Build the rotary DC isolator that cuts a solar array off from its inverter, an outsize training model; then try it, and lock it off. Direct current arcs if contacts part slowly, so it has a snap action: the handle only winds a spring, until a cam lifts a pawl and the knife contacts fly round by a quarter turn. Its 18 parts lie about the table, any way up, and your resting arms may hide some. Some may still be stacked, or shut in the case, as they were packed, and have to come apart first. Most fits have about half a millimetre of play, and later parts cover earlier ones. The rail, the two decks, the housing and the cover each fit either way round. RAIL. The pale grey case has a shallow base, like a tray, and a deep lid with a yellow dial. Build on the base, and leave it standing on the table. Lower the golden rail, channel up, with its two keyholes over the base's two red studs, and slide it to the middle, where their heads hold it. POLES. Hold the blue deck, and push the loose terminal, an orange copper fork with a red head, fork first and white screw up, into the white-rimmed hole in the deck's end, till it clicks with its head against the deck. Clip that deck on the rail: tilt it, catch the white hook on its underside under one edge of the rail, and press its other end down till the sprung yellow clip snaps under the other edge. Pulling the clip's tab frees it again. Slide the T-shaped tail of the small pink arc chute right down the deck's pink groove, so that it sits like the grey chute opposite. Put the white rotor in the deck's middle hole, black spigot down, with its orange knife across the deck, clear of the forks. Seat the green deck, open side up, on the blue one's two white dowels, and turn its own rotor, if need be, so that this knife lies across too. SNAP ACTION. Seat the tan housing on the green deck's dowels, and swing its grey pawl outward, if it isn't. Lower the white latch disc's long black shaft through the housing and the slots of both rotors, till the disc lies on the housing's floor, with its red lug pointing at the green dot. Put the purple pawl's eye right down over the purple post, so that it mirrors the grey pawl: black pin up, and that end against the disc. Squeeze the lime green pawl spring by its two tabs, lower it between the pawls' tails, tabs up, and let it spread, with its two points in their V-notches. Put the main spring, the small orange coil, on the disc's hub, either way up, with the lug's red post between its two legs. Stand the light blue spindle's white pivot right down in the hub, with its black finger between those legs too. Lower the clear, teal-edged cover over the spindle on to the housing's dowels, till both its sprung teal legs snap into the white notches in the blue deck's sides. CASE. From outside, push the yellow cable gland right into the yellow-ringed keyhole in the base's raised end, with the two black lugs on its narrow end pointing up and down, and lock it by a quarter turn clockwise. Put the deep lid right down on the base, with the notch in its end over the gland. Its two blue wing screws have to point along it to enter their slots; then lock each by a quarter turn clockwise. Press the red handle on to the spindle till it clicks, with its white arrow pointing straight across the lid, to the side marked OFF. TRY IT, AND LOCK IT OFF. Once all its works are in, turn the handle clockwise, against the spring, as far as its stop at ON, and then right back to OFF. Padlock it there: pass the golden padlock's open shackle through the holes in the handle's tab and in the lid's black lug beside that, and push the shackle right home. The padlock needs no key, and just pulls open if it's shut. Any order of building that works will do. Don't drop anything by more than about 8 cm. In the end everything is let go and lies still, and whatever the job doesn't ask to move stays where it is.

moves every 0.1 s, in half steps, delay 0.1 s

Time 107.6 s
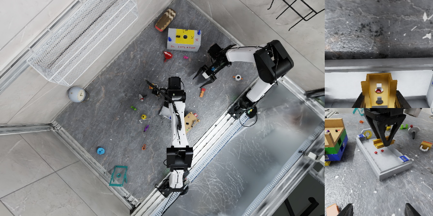C585 R551719304426532440437499577061 L514722279495600504541499591034

hold
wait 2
L499502499
L496502496500500503490
L494502497
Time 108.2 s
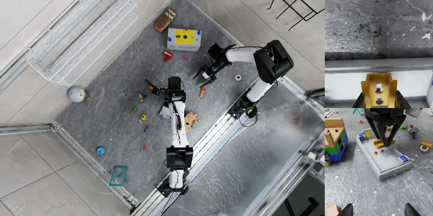C585 R551719304426532440437499577061 L514723279495600504542499591034

L496498498
L496496504
L496498504
L496502504
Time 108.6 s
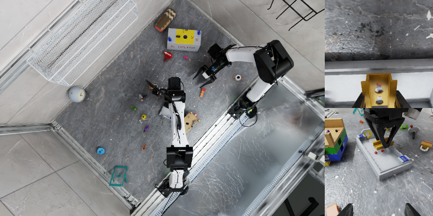C585 R551719304426532440437499577061 L514724279495600503542499591034

L497506503
L499512501
L497514500
L497512500
